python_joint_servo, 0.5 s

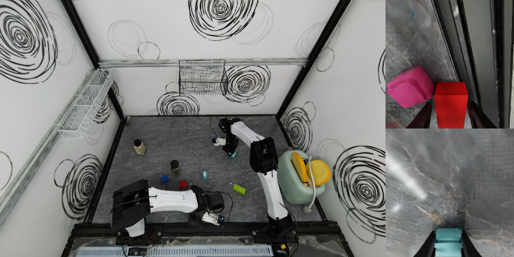R joints 19 141 120 -77 7 -40, 424 -172 13, -8 -15 -99, 86 -51 0, 31. L joints -76 94 54 -49 0 30, 66 42 23, 0 0 -100, -96 29 0, 50. Camera -125 65 894, 65 0 -76, -1 -100 0
right.servo_j([0.340, 2.462, 2.096, -1.340, 0.125, -0.691])
right.gripper.move(0.031)
left.servo_j([-1.324, 1.647, 0.942, -0.858, 0.002, 0.529])
left.gripper.move(0.050)

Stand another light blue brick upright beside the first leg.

right.servo_j([0.305, 2.314, 1.934, -1.217, -0.005, -0.711])
right.gripper.move(0.000)
left.gripper.move(0.049)
